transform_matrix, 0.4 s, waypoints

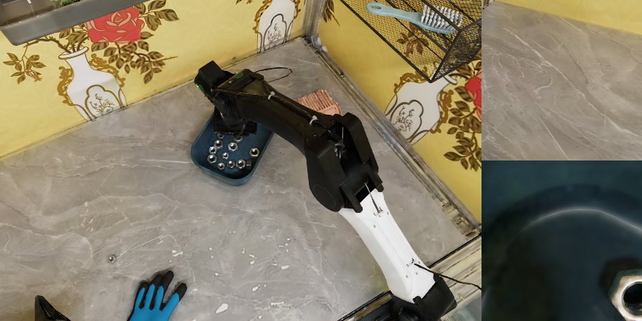R 545 -210 17, 26 -14 -95, -50 -86 -1, 14. L 319 331 118, 96 17 -20, 20 -97 14, 90. Camera 124 -14 744, 41 -20 -89, -47 -88 -2
right matrix: 0.824 -0.504 0.260 0.545 -0.483 -0.864 -0.144 -0.210 0.297 -0.007 -0.955 0.017; gripper: 0.014
left matrix: 0.176 0.195 0.965 0.319 0.171 -0.971 0.165 0.331 0.969 0.136 -0.205 0.118; gripper: 0.090

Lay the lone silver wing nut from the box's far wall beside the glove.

right matrix: 0.831 -0.498 0.247 0.531 -0.480 -0.867 -0.131 -0.210 0.280 -0.009 -0.960 0.085; gripper: 0.009
left matrix: 0.176 0.195 0.965 0.319 0.170 -0.971 0.166 0.331 0.970 0.135 -0.204 0.118
